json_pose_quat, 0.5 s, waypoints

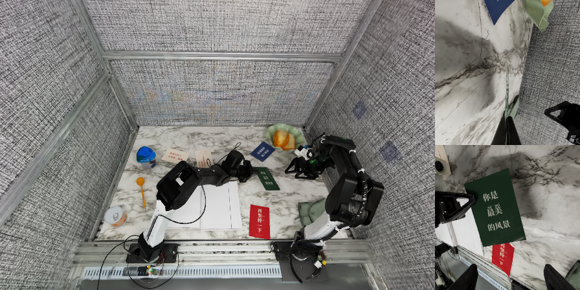R 284 -311 155, 9 55 -83, -5 -83 -56, 67. L 339 -165 84, 23 -87 -43, 16 -40 90, 1. Camera -141 52 868, 64 -2 -77, -2 -100 2
{"right": {"position": [0.284, -0.311, 0.155], "rotation": [0.291, -0.955, 0.040, -0.037], "gripper": 0.067}, "left": {"position": [0.339, -0.165, 0.084], "rotation": [0.530, 0.836, 0.131, 0.055], "gripper": 0.001}}

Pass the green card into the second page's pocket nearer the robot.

{"right": {"position": [0.264, -0.246, 0.195], "rotation": [0.421, -0.892, 0.140, -0.086], "gripper": 0.062}, "left": {"position": [0.343, -0.096, 0.122], "rotation": [0.601, 0.751, 0.247, 0.118], "gripper": 0.000}}
